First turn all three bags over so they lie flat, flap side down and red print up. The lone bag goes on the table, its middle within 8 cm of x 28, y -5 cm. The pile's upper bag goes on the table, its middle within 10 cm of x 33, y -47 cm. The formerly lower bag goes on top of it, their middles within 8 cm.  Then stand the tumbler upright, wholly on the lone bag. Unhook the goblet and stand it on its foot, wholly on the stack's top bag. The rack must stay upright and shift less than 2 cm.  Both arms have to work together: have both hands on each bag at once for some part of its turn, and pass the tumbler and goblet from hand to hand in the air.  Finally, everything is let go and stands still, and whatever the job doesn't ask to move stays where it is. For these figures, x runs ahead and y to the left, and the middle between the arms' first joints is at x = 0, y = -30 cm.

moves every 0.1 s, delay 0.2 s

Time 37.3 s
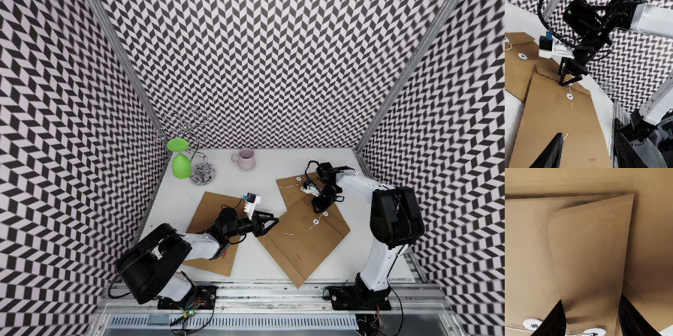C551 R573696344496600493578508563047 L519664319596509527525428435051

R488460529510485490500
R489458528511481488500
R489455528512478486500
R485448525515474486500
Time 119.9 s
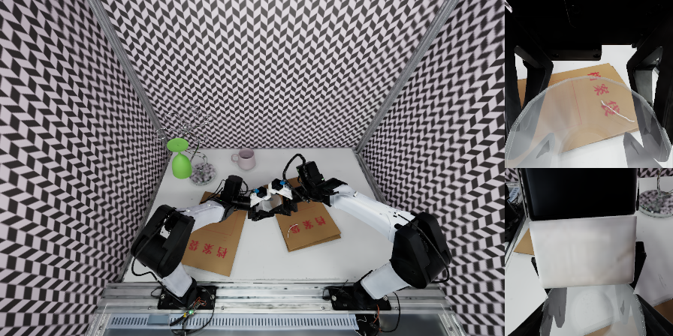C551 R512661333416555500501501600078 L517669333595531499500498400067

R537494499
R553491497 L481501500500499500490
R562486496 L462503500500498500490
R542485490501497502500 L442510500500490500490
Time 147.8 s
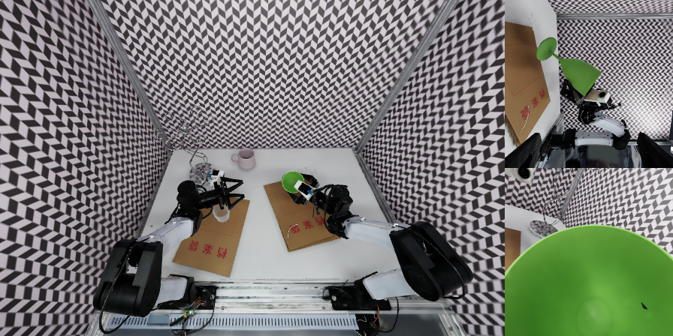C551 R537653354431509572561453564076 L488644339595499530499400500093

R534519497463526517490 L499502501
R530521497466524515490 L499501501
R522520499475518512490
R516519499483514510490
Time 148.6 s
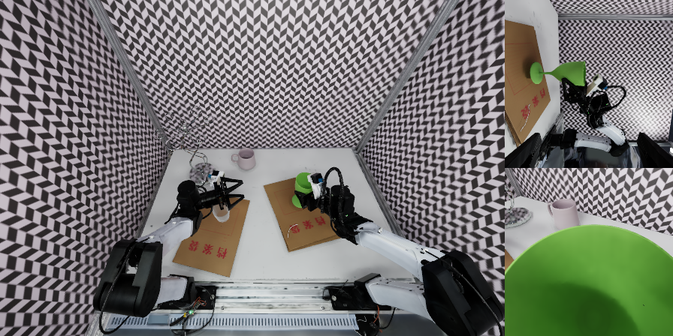C551 R549666352456539581588498548076 L488644339595500531499400502093

R502500503505501504490
R502500503505501503490
R502500502504501503490
R502499500503501502490
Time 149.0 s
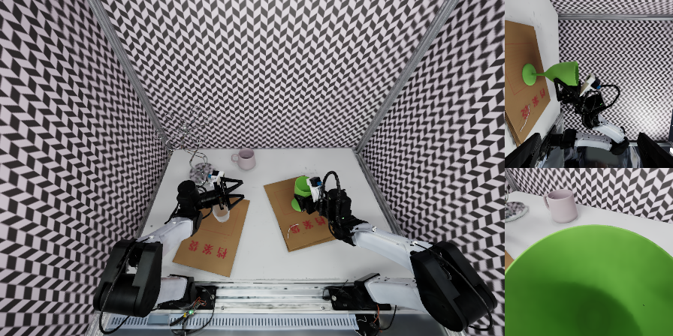C551 R549670353456539581588499547076 L488644339595500531499400502093

R503500499
R503500499
R503500499
R503500499
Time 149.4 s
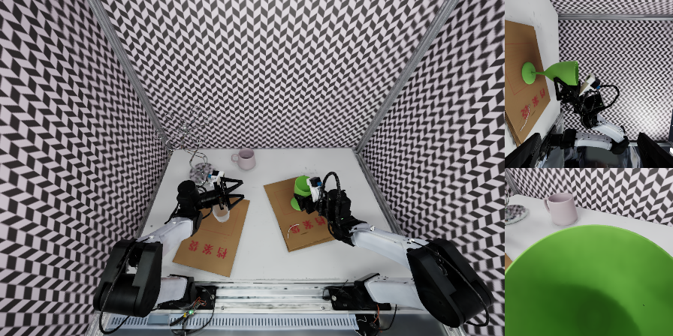C551 R549670353456538582588499547076 L488644339595500531499400502093

R503500499
R502500500
hold
hold
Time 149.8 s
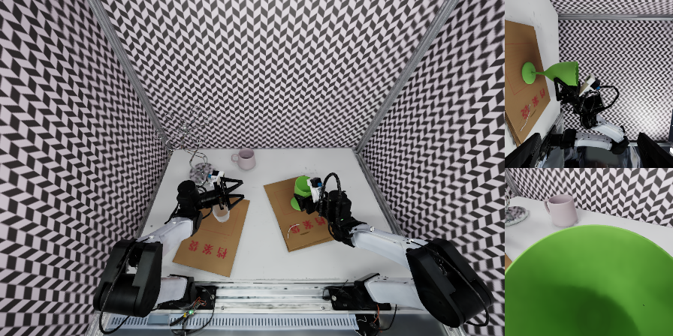C551 R550670353456536582588499547076 L488644339595500531499400502093

hold
hold
hold
hold
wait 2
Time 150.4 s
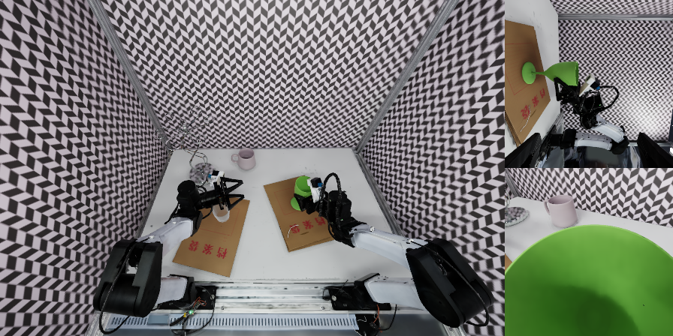C551 R550670353456536582588500547076 L488644339595500531499400502093

hold
hold
hold
hold
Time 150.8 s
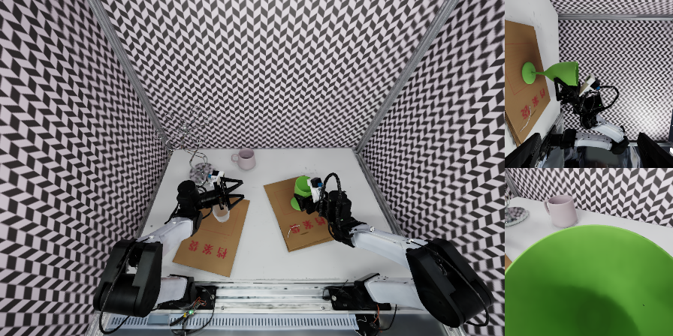C551 R550670353456536582588500547076 L488644339595500531499400502093

hold
hold
hold
hold
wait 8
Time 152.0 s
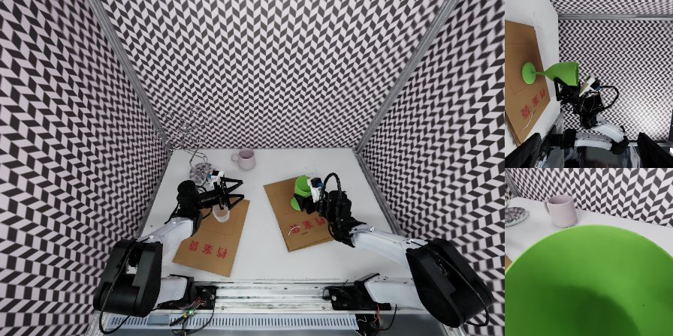C551 R550670353456536582588500547076 L488644339595500531499400502093

hold
hold
hold
hold
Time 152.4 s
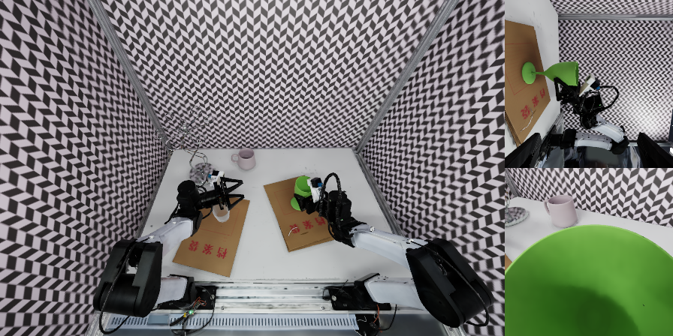C551 R550670353456536582588500547076 L488644339595500531499400502093

hold
hold
hold
hold
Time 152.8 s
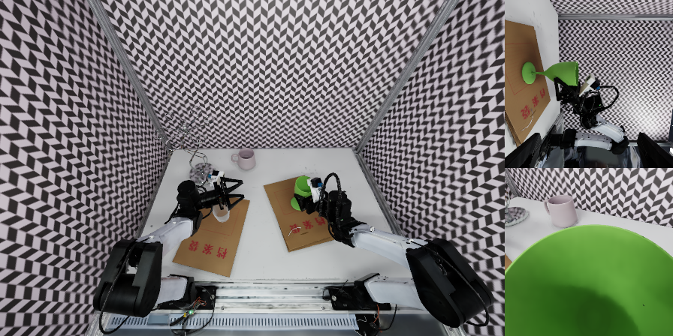C551 R550670353456536582588500547076 L488644339595500531499400502093

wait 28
R500500499499500500519
R500500499500500500519
R507494487500500500514
R514485475
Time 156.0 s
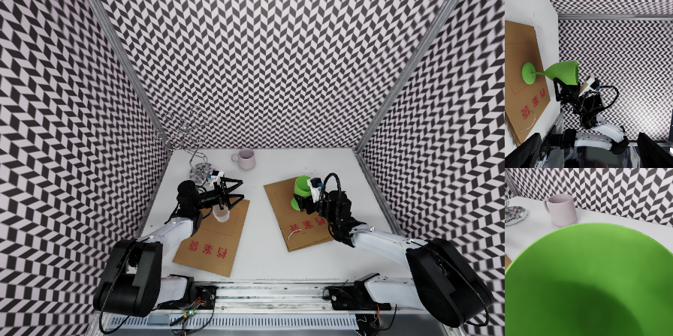C551 R550671352457538582588500547093 L488644339595500531499400502093

R519478465
R521475462
R520482461
R519490459497498499500
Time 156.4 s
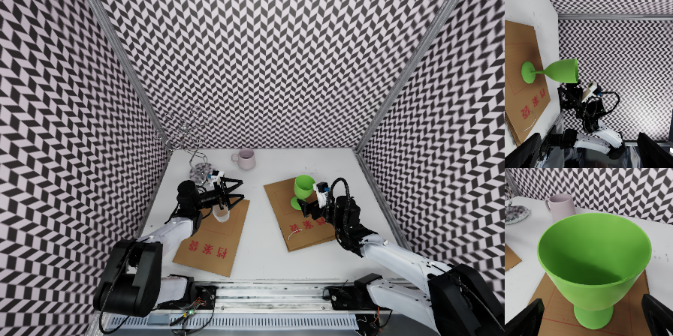C551 R556663342458533584589500545093 L488644339595500531499400502093

R512500471496497498500
R504508484495497498500
R498513494495496497500
R498513497496497498500
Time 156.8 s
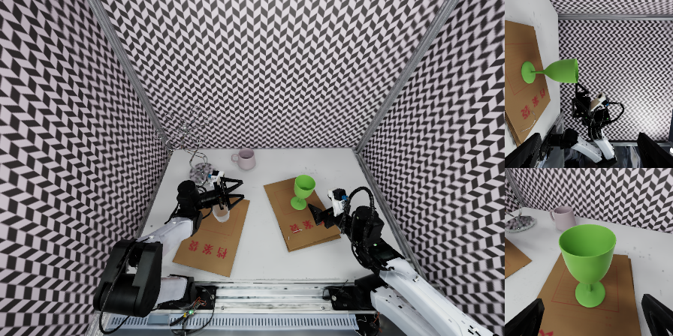C551 R561658334458531585589500545093 L488644339595500531499400502093

R498505498499498498500
hold
R499496501
R498495501
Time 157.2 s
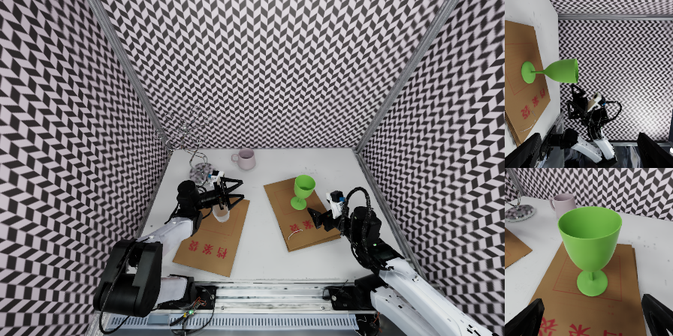C551 R560663333457538582589501546093 L488644339595500531499400502093

R499496501
R499496501
R499496501
R499496501
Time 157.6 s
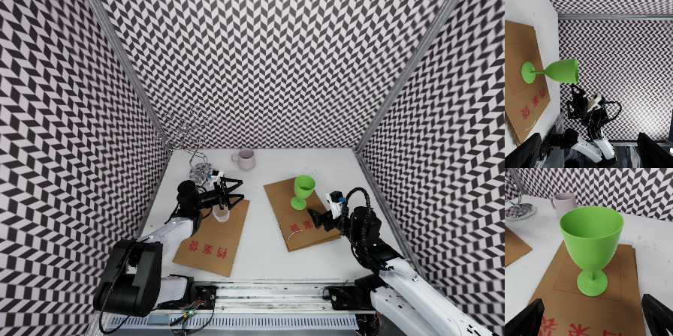C551 R560663333457538582588500547093 L488644339595500531499400502093

R500496501
R500496501
R500496501
R500497501
R500498501
hold
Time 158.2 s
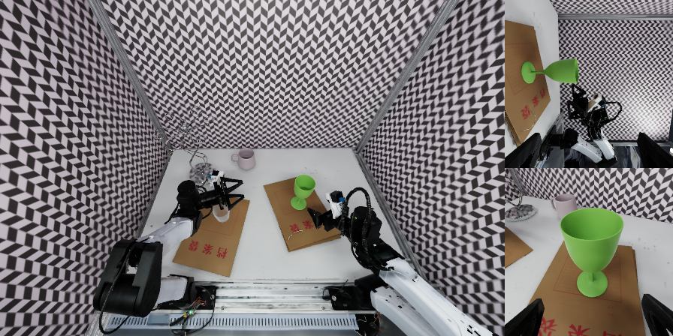C551 R560662333457537582588500547093 L488644339595500531499400502093

hold
hold
hold
hold
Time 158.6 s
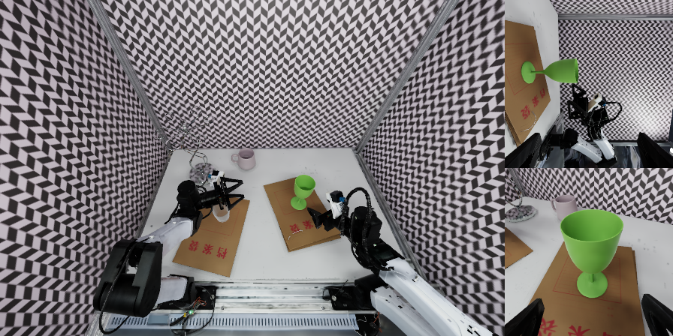C551 R560662333457537582588500547093 L488644339595500531499400502093

hold
hold
hold
hold
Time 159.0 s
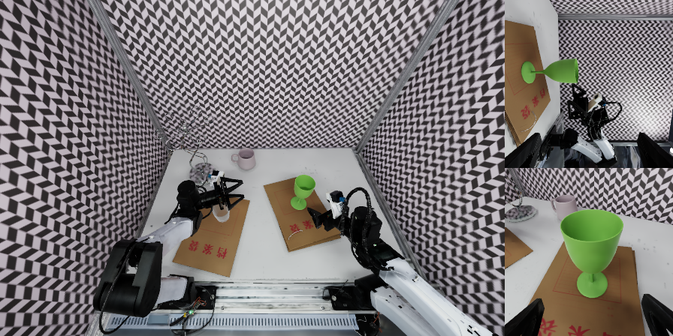C551 R560662333457537582588500547093 L488644339595500531499400502093

hold
hold
hold
hold
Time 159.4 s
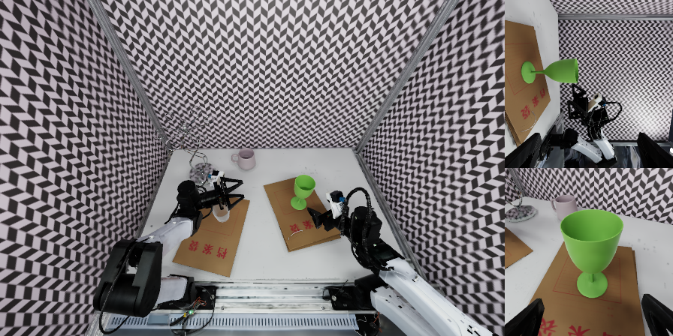C551 R560662333457537582588500547093 L488644339595500531499400502093

done
